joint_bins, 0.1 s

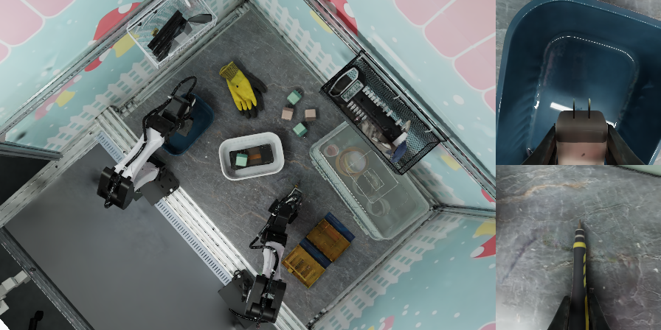R joints 35 100 40 11 8 12, 341 -100 19, 62 24 -75, 34 -94 -3, 16. L joints 21 65 41 -49 -1 -2, 210 387 84, 25 11 -96, 41 -91 0, 41. Camera 247 42 1517, 3 4 -100, 78 -62 0

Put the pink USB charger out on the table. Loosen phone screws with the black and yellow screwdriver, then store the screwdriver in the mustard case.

126 125 139 107 125 141 35 125 127 137 117 127 126 98
